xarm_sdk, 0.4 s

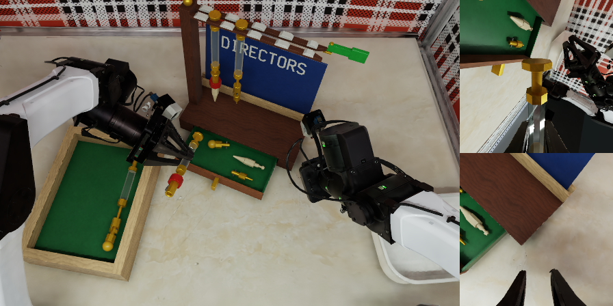R 318 -193 93, 62 8 -78, 31 -94 15, 24. L 323 58 125, -32 -85 -42, 15 -49 86, 14. Camera -6 0 755, 47 -4 -88, -2 -100 3
right.set_servo_cartesian([318.4, -193.0, 93.4, 169.2, -37.6, 24.7])
right.set_gripper_position(239)
left.set_servo_cartesian([323.2, 58.3, 124.9, 116.2, 16.4, -12.7])
left.set_gripper_position(135)

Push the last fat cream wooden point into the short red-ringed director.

right.set_servo_cartesian([332.1, -144.7, 90.8, 170.5, -29.0, 45.6])
right.set_gripper_position(230)
left.set_servo_cartesian([323.1, 58.3, 124.8, 116.3, 16.3, -12.7])
left.set_gripper_position(0)
